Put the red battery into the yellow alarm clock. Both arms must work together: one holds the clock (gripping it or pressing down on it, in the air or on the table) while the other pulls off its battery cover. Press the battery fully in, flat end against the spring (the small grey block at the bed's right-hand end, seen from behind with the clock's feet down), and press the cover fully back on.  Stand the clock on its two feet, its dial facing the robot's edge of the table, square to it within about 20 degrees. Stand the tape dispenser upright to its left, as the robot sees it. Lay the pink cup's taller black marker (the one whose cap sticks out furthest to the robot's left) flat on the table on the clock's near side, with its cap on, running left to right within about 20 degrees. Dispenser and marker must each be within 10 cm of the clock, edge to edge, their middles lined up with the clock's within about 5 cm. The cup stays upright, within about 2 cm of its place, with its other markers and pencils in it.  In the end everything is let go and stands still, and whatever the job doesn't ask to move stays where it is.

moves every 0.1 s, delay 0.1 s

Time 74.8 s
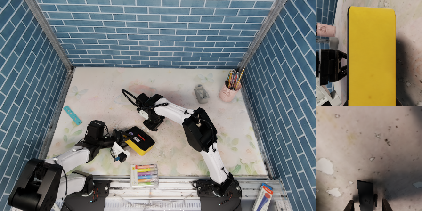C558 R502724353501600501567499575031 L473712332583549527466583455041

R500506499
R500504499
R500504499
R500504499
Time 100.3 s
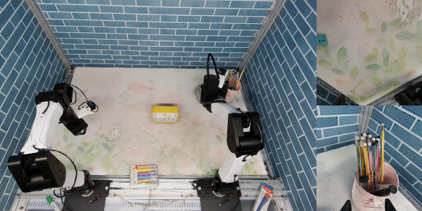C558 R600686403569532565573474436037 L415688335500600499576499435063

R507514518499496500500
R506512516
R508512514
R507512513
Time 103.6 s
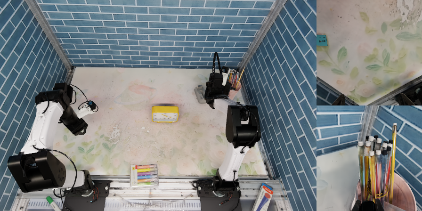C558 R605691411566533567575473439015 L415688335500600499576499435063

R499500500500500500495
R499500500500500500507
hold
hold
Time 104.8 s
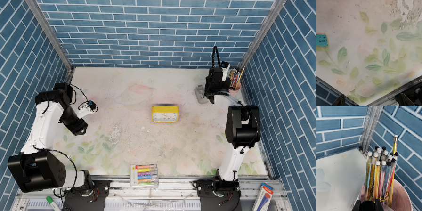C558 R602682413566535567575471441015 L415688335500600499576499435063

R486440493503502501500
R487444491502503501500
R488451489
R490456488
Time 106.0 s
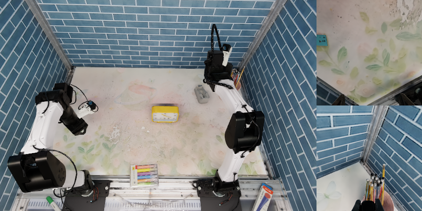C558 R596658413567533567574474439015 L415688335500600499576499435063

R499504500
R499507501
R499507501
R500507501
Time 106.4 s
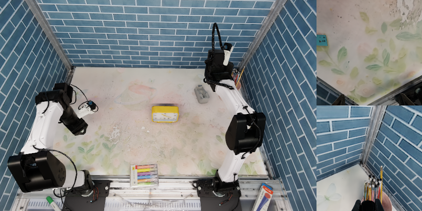C558 R596657412567532567574474438015 L415688335500600499576499435063

R500505502
R500503502
R500502502
R499502502
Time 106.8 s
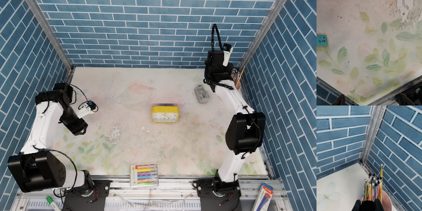C558 R596658412567533567574473438015 L415688335500600499576499435063

R499502502
R500502502
R500502502
R500502501
R500503501
R500503501
R500503501
R489505494494495498500
R479507486489490496500
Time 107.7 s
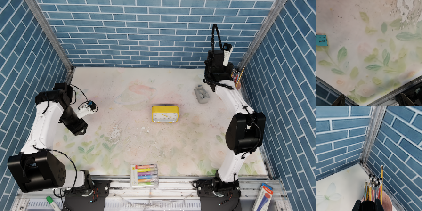C558 R596658412567533567574473438015 L415688335500600499576499435063

R461510473481482493500
R449505462477476491500
R443496454475472490500
R443495451474471489500
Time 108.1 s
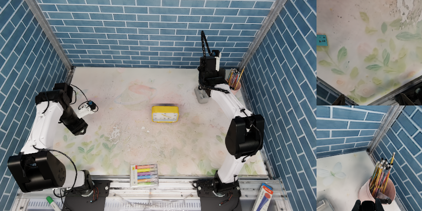C558 R581664405555543571582457462015 L415688335500600499576499435063

R445503450471471488500
R446514448468471487500
R446522447466471486500
R447522446467471486500
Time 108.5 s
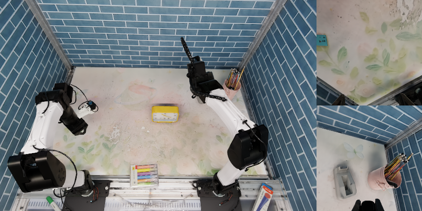C558 R561667392539558572582442502015 L415688335500600499576499435063

R448520446468471487500
R450520447469472488500
R452526447469472487500
R452535448468473486500
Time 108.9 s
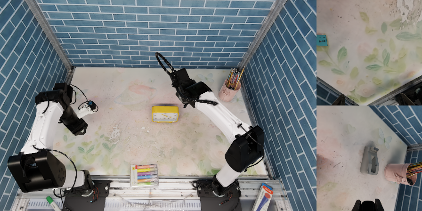C558 R542673378525573564569440541015 L415688335500600499576499435063

R454543449467473486500
R455545450468474486500
R458543450469475487500
R458541450470475487500
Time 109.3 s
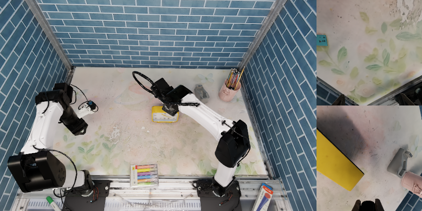C558 R524687365520586546545450574015 L415688335500600499576499435063

R458541451471475488500
R459541451470475487500
R462541452471475487500
R465541453471476487500
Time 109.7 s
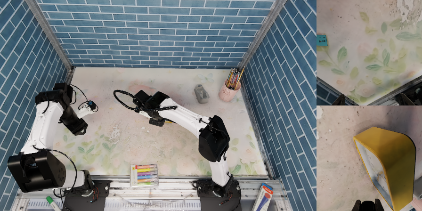C558 R506702354519594529519467592015 L415688335500600499576499435063

R480538465477483490500
R494535478483489492500
R506530489489495494500
R508527495493497496500
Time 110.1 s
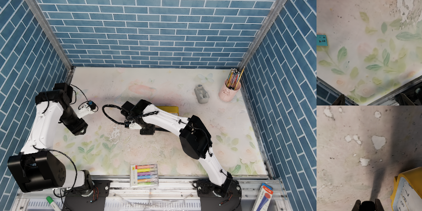C558 R498714346521596518503481598015 L415688335500600499576499435063

R509525496494499496500
R509525496494500496500
R510524496495500496500
R511523495495501496500
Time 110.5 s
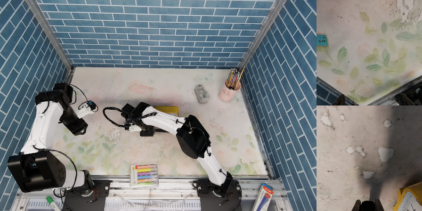C558 R497720347520596518501481598015 L415688335500600499576499435063

R511517495495501496500
R510512495495501496500
R511509495495501496500
R511508494495501496500
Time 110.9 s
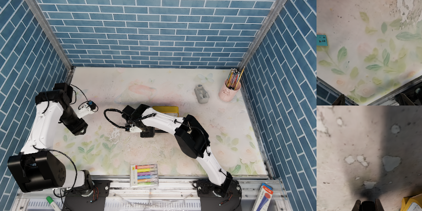C558 R498722347521596518501481598015 L415688335500600499576499435063

R511507494495501496514
R511507494494501496512
R510505494495501496507
R509503495496501496500
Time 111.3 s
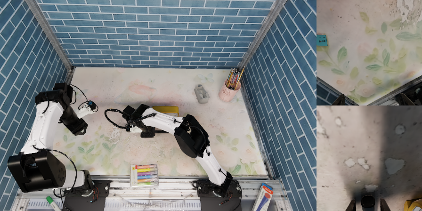C558 R498724347521596516502484599027 L415688335500600499576499435063

R507500495497500497500
R507500495497500497500
R505500497
R502499499
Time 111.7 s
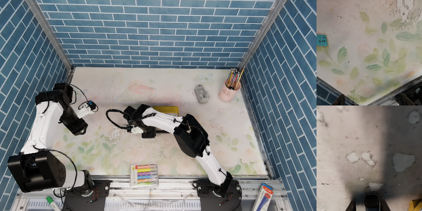C558 R500724345524596513502486599027 L415688335500600499576499435063

hold
R498499501
R497499501
R497499501
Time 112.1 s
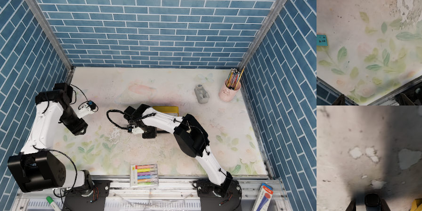C558 R501724345525596513501487599027 L415688335500600499576499435063

R497499502
R497499501
R497499501
R498499501
R498499501
R498499502
R498499502
R498489500
R498479498
R503465496502501502500
R509454494502503502500
R526442498505509507508
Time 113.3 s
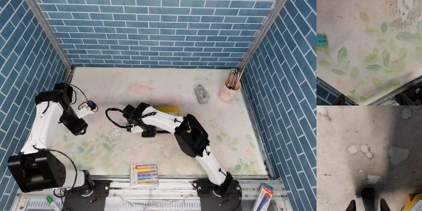C558 R501720345525596513501487599027 L415688335500600499576499435063

R539432504510515513508
R552429510513520517512
R555433516514523519508
R553445522514525519512
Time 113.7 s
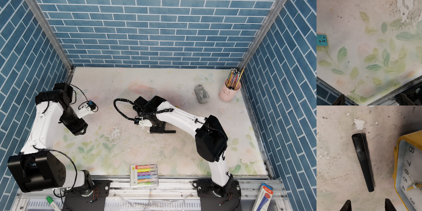C558 R515700347514597519519479596041 L415688335500600499576499435063

R552456525513526519508
R553471533510527518512
R553480539509529518508
R548493547507529517511
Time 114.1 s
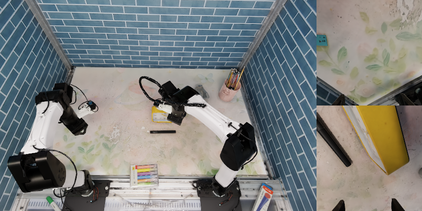C558 R535689357506597526549475583056 L415688335500600499576499435063

R544502550505528516507
R540508552504527515510
R538513555503527515507
R537514558504527515511
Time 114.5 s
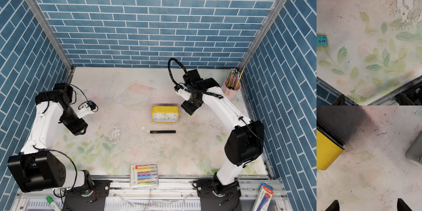C558 R553693372502597525575482564069 L415688335500600499576499435063

R537511560504528515507
R538509561505528515510
R538509561505528514507
R534513554504526513508
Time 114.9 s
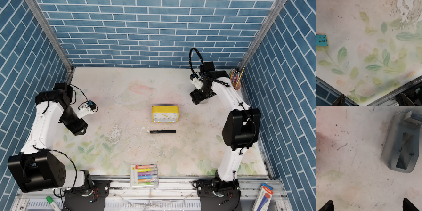C558 R568699391498597526592491539082 L415688335500600499576499435063

R530515549503524512505
R515519534503516509500
R503521523503509506500
R496513511503505504500
